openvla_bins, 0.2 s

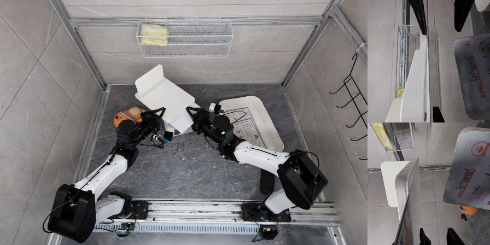R 23 -43 817, -68 -57 46, 6 59 81, 40. L -88 -47 799, 63 -66 41, 2 54 84, 14. Camera 932, -2 -52 -85

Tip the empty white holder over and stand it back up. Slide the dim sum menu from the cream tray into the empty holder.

144 140 123 121 134 127 216 124 129 125 124 130 127 0
